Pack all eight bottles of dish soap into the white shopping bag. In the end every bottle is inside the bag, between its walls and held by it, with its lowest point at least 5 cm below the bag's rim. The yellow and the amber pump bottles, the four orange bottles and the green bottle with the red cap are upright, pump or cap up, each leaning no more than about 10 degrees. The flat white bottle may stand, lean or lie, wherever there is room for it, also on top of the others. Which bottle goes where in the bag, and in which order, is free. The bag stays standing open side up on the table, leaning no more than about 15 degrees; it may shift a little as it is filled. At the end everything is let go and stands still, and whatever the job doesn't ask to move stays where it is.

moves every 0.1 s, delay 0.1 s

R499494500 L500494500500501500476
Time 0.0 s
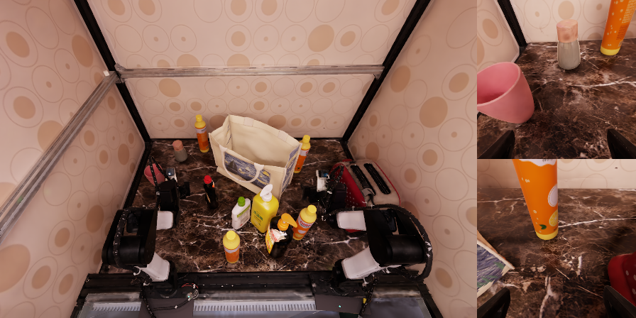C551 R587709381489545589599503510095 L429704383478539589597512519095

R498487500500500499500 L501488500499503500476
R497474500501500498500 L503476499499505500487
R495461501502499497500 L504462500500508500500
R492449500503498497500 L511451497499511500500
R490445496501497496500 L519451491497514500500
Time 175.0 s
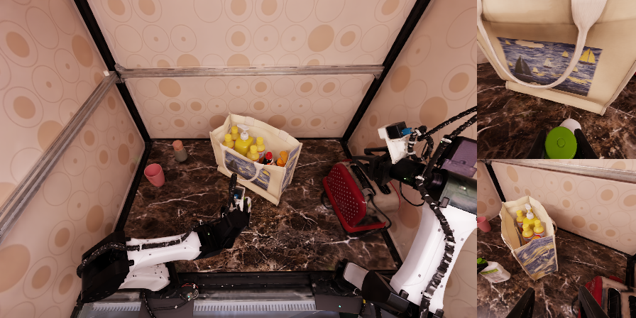C551 R588617347454539580587499550046 L507679347530530591595498470030

L500497500
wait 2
L500502499
hold
L499498499497502502490
L497495498494503503490
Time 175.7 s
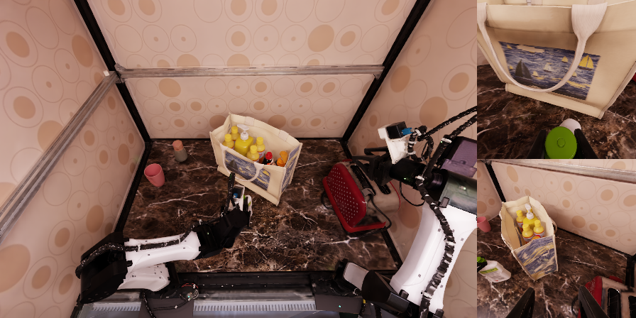C551 R588617347454539580587499550046 L507677347530529591595497470030

L496481499491504500490
L496472500488505496490
L496462500485506490490
L496459499482506487490
L498460498480507484490
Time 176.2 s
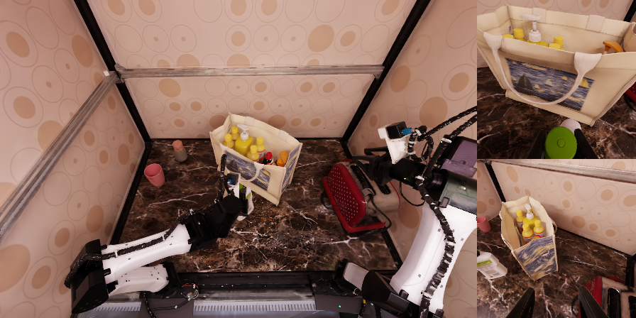C551 R588617347454539580587499550046 L504658350535532588594484469030

L499462498479507482490
L501467498478507481490
L503470497478507481490
L505472499478506480490
L509476502477506480490
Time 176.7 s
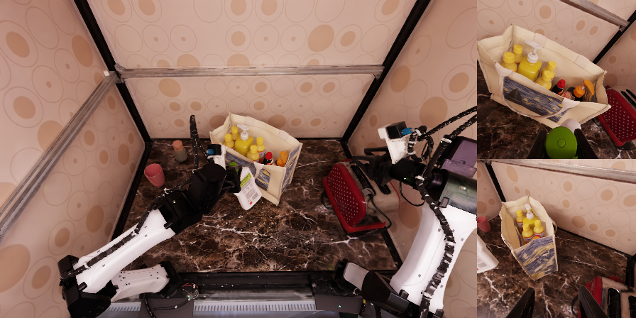C551 R588617347454539580587499550046 L500636353544533583586458471029

L510480507476505480490
L511481509476505479490
L512481513476504478490
L512482516477503478490
L515486522478502478490
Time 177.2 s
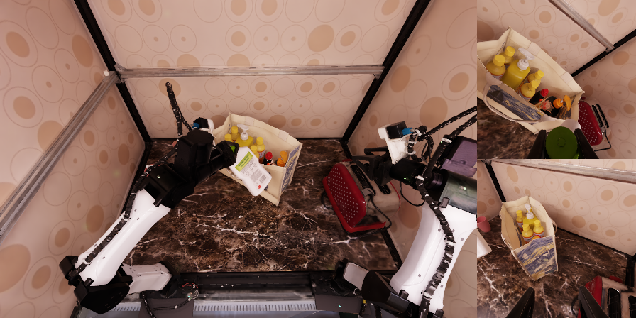C551 R588617347454539580587499550046 L498617361551535579572432484029

L517491527479501478490
L517500521481502483490
L518507525482501485490
L518510529483501486490
L517508533485500486490
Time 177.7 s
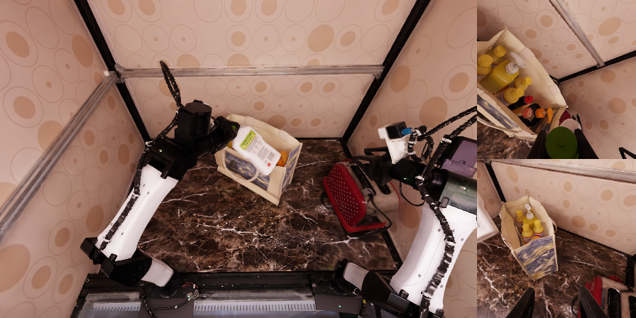C551 R588617347454539580587499550046 L500612371553536577560420497029

L517514537487499487490
L517520537488499489490
L518522536488500491490
L517516525491502491490
L515516519493502493490
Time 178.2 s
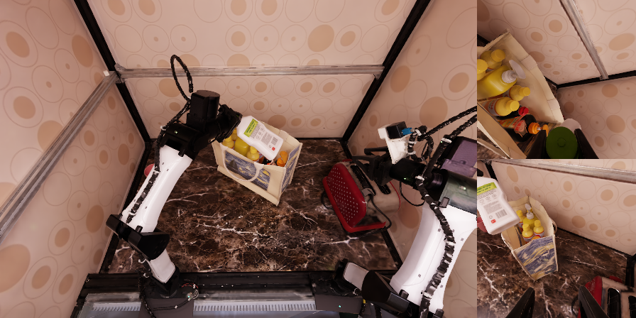C551 R588617347454539580587499550046 L502616389549540577554416509029

L514518513493503494490
L515518515494503495490
L515520518494503495490
L514517516495503495490
L513514512496503495490
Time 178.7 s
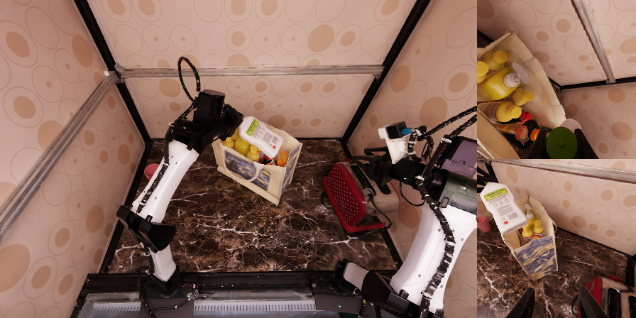C551 R588617347454539580587499550046 L503622393547545576555418514029

L512509509497503495490
L512508508497503495490
L512511509497503495490
L512513510496503496490
L512514509496503496490
